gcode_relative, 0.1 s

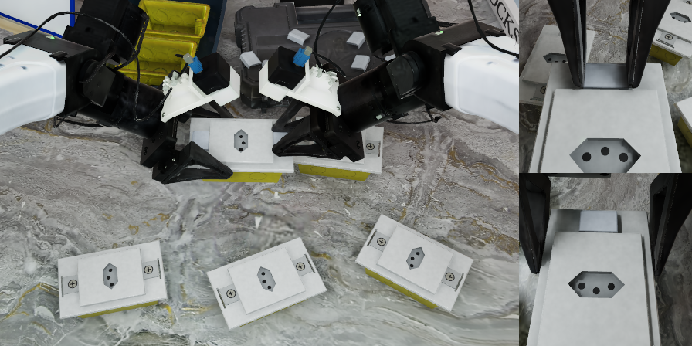R 319 -32 149, 0 79 -61, 100 -1 -1, 26. L 320 42 137, -2 -82 -57, -100 1 2, 77. Camera -110 3 746, 54 -1 -84, -1 -100 1

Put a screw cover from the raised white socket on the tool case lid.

T1 G91 G1 X0.1 Y-0.3 Z4.3 A-0.4 B0.1 C-0.1 S0.0
T2 G91 G1 X0.0 Y0.0 Z0.0 A0.0 B0.0 C0.0 S36.3
